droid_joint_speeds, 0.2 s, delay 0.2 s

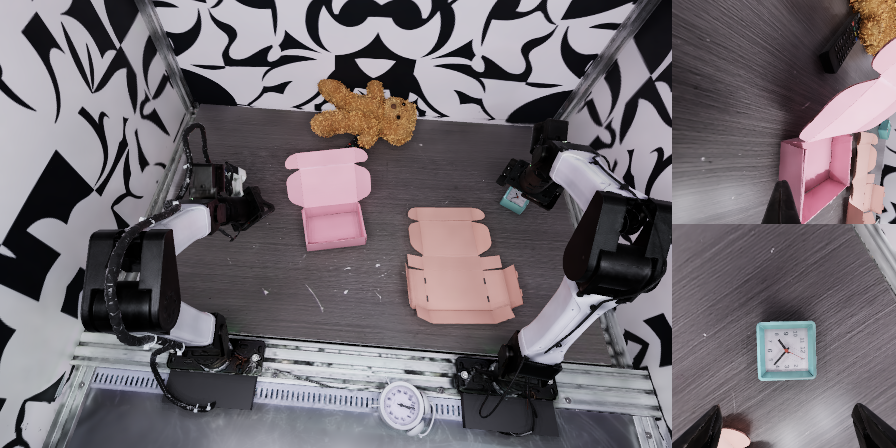R joints -7 108 80 -40 10 25, 430 -386 91, 33 -23 -92, -55 -84 1, 88. L joints 4 83 38 -8 35 -31, 338 237 83, 52 -53 -67, 20 -69 70, 0. Camera -120 46 840, 49 3 -87, 8 -100 1

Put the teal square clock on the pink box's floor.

[0.00, 0.00, 0.00, 0.00, 0.00, 0.00, 0.07, 0.00, 0.00, -0.01, 0.03, 0.00, 0.00, 1.00]
